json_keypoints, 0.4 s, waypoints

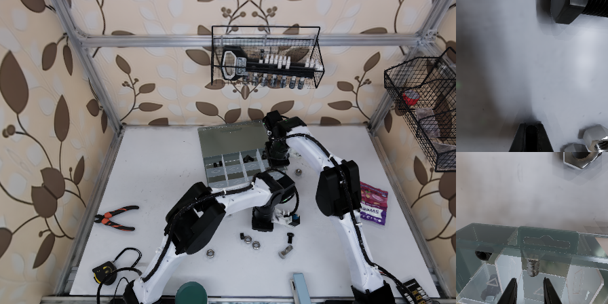R 493 -96 56, 17 8 -98, -96 -20 -19, 24. L 260 -41 16, -1 1 -100, -99 12 1, 11. Camera -132 54 889, 63 2 -77, 1 -100 -1
{"right": {"points": [471.6, -106.0, 174.0, 513.8, -92.2, 60.4, 471.3, -100.8, 52.1]}, "left": {"points": [260.9, -42.5, 135.8, 244.9, -39.5, 15.9, 275.2, -43.1, 15.7]}}

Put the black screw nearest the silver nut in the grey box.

{"right": {"points": [434.2, -136.3, 242.2, 476.4, -121.6, 128.8, 438.7, -140.6, 120.4]}, "left": {"points": [270.8, -36.0, 157.4, 261.3, -36.5, 37.4, 281.3, -37.0, 37.5]}}
